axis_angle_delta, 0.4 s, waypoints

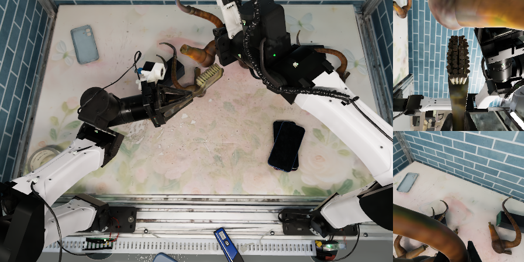R 401 -20 309, 75 43 -49, 50 -87 -1, 20. L 251 54 274, 20 -98 8, 11 11 99, 14. Camera -30 22 843, 34 2 -94, 1 -100 -1

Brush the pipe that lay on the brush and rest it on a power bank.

right position: 0.0 0.1 0.0; rotation: -0.25 0.47 0.84 0.6; gripper: 0.0
left gripper: 0.0
